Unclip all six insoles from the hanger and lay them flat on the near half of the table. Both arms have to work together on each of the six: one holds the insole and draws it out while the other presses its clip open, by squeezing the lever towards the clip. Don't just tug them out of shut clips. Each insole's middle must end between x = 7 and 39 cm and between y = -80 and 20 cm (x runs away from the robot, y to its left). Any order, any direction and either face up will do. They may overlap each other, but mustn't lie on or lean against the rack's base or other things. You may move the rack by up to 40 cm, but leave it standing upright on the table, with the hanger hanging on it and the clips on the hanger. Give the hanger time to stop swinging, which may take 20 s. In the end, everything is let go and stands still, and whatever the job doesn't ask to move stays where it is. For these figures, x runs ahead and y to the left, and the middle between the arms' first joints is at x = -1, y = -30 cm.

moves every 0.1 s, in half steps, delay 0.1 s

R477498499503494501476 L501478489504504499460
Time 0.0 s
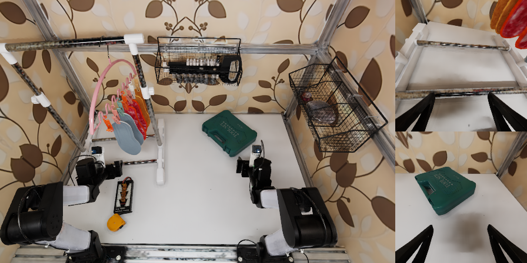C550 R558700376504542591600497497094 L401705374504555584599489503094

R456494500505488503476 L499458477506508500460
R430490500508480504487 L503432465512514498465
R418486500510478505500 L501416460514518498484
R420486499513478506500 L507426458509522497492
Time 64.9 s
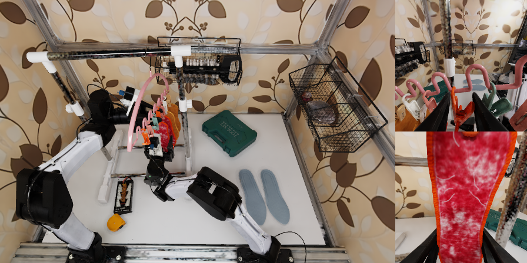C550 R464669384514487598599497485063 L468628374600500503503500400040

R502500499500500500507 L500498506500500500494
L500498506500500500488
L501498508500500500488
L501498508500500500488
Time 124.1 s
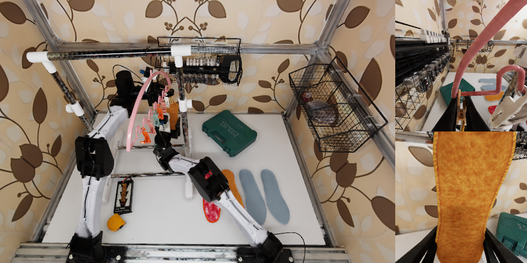C550 R467682424522486597597500478070 L474639418600500502502500400014

R440478438489498497500 L498488513501494502500
R458476430487500498500 L498488513501492502500
R475464424487502498500 L499490515500490500500
R489446415491502503500 L498492513502490499500
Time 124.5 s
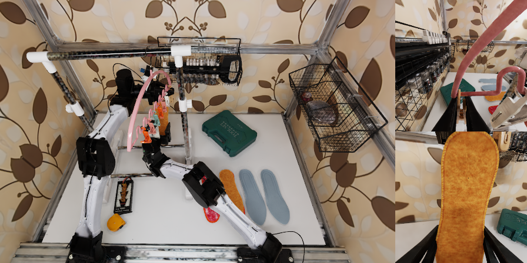C550 R457683414518491598598495481070 L474638419600500502502499400014

R496440411494502506500 L498492513502490499500
R500450405494502508500 L497492511502490499500
R503466432496502506500 L497492511502492499500
R511478431496498506500 L497492511502492499500
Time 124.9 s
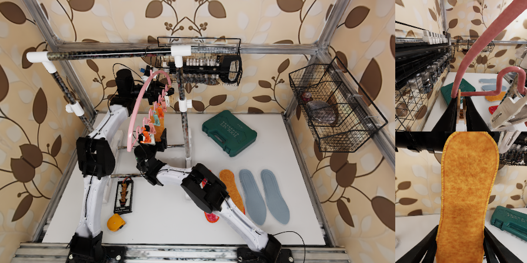C550 R454678400517495598598495483070 L474638419600500502502500400014

R522482427493494504500 L497492511500492500500
R531478414491490505500 L497492511500492500500
R518462433497492509500 L499492509500492500500
R517458431497490511500 L498494507
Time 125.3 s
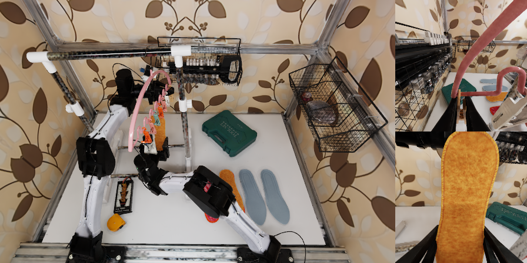C550 R457679389513500599599492487070 L474638420600500504504500400014

R525472429494486508500 L499496504
R538488416491482505500 L499496503
R524482437494484506500
R527480441492486507500
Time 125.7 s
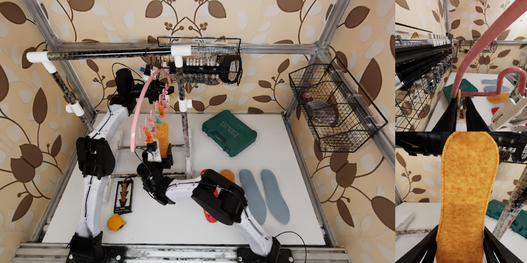C550 R462677378507503600600494494070 L474638420600500506506501400014

R534488438487486506500
R553498426482484502500
R538494443486488502500
R545498451482492504500
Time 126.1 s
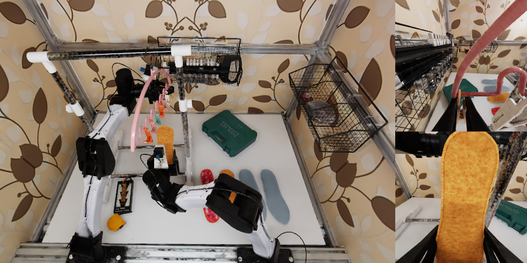C550 R467675369499509600600496502070 L474638420600500506506501400014

R558510458475494500500
R578522449467496496500
R563514460474498498500
R566520464473500496500
